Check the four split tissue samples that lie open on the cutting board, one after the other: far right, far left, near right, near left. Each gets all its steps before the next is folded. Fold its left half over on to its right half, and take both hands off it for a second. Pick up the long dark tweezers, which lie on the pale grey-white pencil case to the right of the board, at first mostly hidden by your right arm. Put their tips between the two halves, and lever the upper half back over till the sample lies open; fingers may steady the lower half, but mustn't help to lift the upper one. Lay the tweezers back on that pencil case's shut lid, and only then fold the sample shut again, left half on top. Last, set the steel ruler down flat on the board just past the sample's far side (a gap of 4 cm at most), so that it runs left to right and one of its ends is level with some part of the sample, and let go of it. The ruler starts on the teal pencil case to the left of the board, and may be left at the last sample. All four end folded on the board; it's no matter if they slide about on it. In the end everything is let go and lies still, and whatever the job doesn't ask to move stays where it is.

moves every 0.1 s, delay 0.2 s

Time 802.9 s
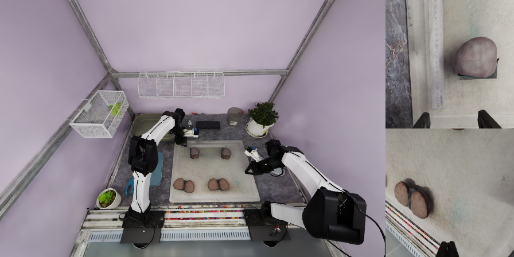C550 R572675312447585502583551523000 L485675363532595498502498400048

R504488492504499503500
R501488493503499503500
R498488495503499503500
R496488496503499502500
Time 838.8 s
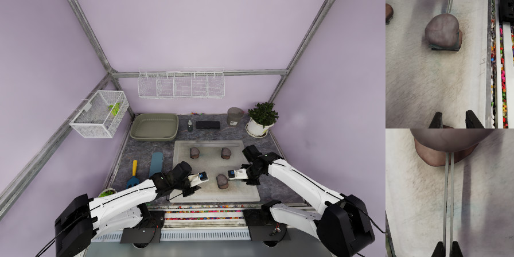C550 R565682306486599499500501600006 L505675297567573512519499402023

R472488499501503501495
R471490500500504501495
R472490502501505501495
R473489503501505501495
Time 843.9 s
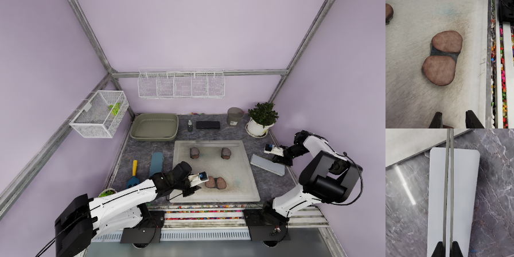C550 R619684331474596507540504592006 L505675297567573512519499402023

R503521503503499498495
R502519502
R502513502
R501509501
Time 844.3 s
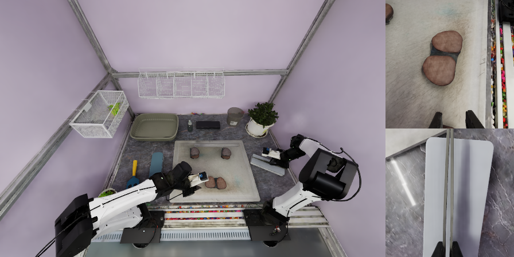C550 R620689332475596508539502592006 L505675297567573512519499402023

R500507500501500499525
R500506498500501499525
R499506497500501500518
R499506497
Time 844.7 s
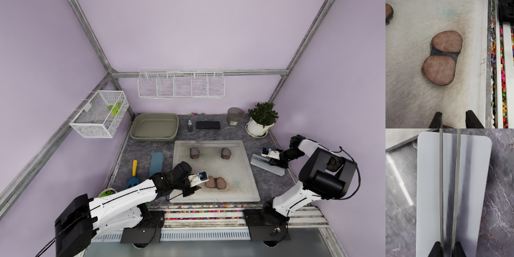C550 R620690333476597510539501592029 L505675297567573512519499402023

R499504498
hold
R500489500
R500478500
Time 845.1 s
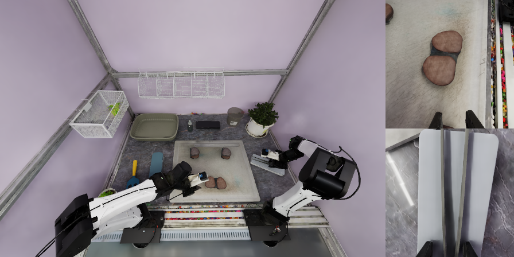C550 R620692332476597509539501592030 L505675297567573512519499402023

R491468497498505502500
R481458494496509504500
R473455490494513505500
R463464486493514507500
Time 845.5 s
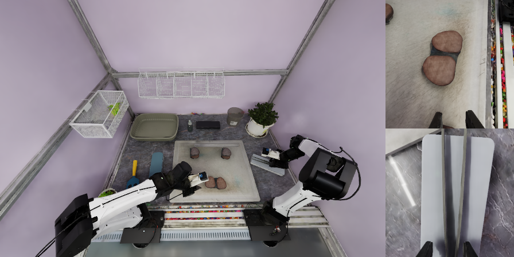C550 R619687332475596509543503590030 L505675297567573512519499402023

R455475483492515508500
R451484480491516508500
R462490482492513507500
R463492484492513506470
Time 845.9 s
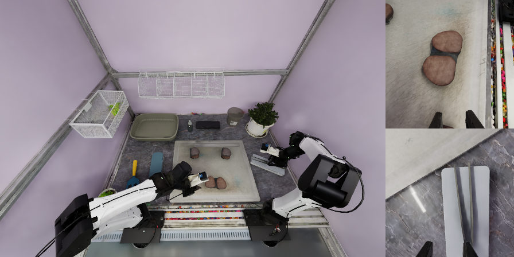C550 R606679327470595506554512583030 L505675297567573512519499402023

R462493485493514506470
R454494482492515507489
R465493487495512506500
R466493488495514506500
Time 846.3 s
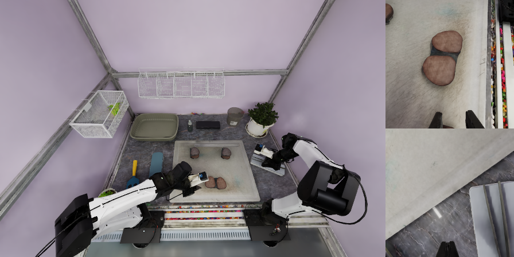C550 R596679323466594503562520576000 L505675297567573512519499402023

R463494487494515506500
R456495484493515507500
R466493490496512505500
R467494492496514505500 L500502502500501500500
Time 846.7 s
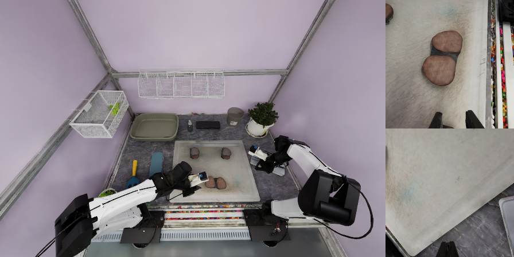C550 R585679318461592501568529567000 L505675297567573512519499402023

R465495492496515506500 L499504505500502500500
R456496489495516507500 L500505508499503499500
R467495493497513506500 L500504506499504499500
R467495495496515506500 L501503505500505499500
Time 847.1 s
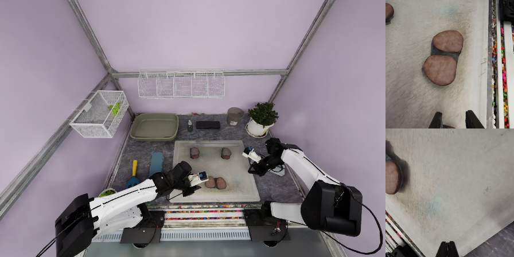C550 R574679313457590500574536557000 L504676298567574512519499402023

R465496494496516506500 L503501504500506498500
R460497491495516506500 L503502506500506498500
R467496494497514506500 L503500506500505498500
R472496499498514505500 L504498505501505498500
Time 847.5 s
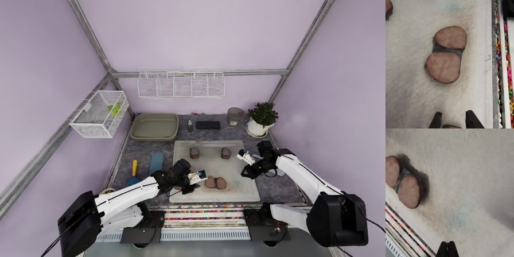C550 R562679308452588499578543545000 L504679300566574509516498401023

R475497501498513505500 L505496505501505498500
R476498500499510505500 L505495506501505498500
R479497501500509504500 L505495506501504497500
R483496502501508504500 L504495505501504497500
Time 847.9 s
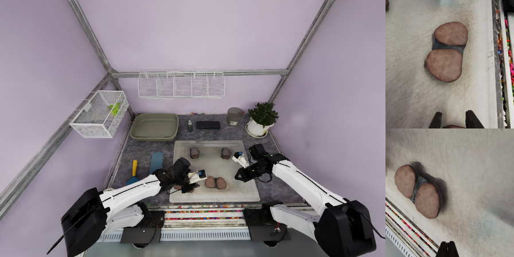C550 R555680306449586500581548534000 L504680301566575507513498401023

R485495503502507503500 L504495503501504498500
R487496504502506503500 L504496503500503498500
R487496504502505503500 L504495503500503498500
R488496504502504503500 L504496504500502498500
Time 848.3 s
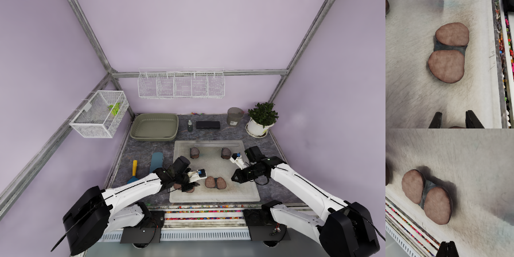C550 R551680305448585501582550528000 L504680302567574506511498401023

R488496503502504503500 L504495504500503498500
R490495503503503503500 L504495504500502498500
R493495504504502502500 L504494503500502498500
R495494505504501502500 L504495502
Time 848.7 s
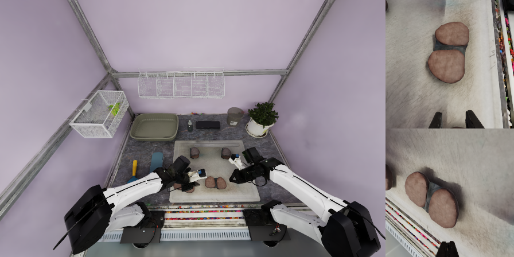C550 R549681304447585501582551524000 L504680302567574506511498401023

R496494505504500502500 L504495502
R496495505504499501500 L504495502
R496495505505499501500 L503495502
R496495504504499501500 L501497500
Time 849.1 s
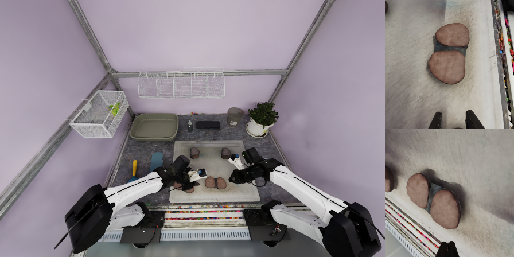C550 R548680304446584502582552523000 L505679303568573505510498401023

R498496504503500501500
R500498503
R500499502
hold
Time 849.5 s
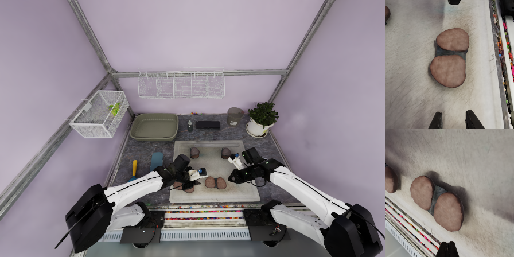C550 R547680305445584504582552525000 L505678303569573505509498400023

hold
hold
hold
R491506501 L503515501500500502500
R481512501 L506530502500500504500
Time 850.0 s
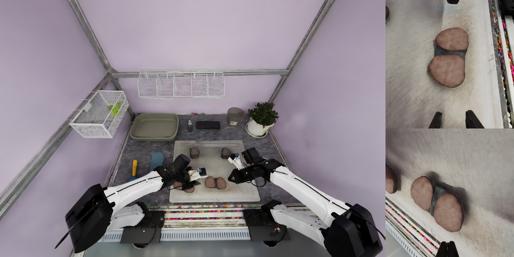C550 R547679305445584504582552525000 L505679303568573504509498400023

R475518501 L509540503500500505500
R484518501 L506531502501499503500
R491520503500503498500 L508524501503499501500
R495519504501503499500 L510518503504499500500
